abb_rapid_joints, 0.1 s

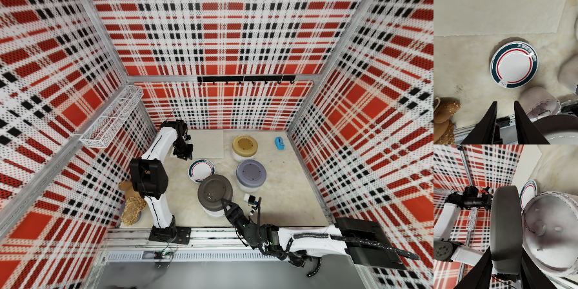R joints 90 80 25 42 45 91, 125 46 173, 72 67 -17, -2 -23 -97, 36. L joints -1 110 102 -83 12 -1, 359 266 159, -2 -20 -98, 2 -98 20, 29. Camera -49 62 796, 64 6 -77, 8 -100 -1
T_ROB_R: MoveAbsJ [89.7,80.4,24.9,41.9,45.5,90.5], vmax, fine, tool0;
T_ROB_R: g_MoveTo 35.7;
T_ROB_L: MoveAbsJ [-0.8,110.3,102.2,-83.0,11.7,-1.4], vmax, fine, tool0;
T_ROB_L: g_MoveTo 28.8;

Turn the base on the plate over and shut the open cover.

T_ROB_R: MoveAbsJ [91.4,83.2,21.0,51.5,48.6,99.1], vmax, fine, tool0;
T_ROB_R: g_MoveTo 0.0;
T_ROB_L: MoveAbsJ [-0.9,107.0,96.7,-76.4,11.3,-0.5], vmax, fine, tool0;
T_ROB_L: g_MoveTo 30.0;
